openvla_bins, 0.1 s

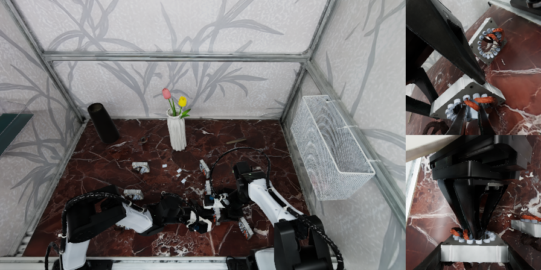R 61 290 790, -54 60 59, -14 -75 64, 67. L 34 309 805, 93 12 34, -13 99 1, 14. Camera 867, 1 -64 -76

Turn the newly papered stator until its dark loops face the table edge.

128 128 128 128 128 128 155 130 128 128 128 128 128 34
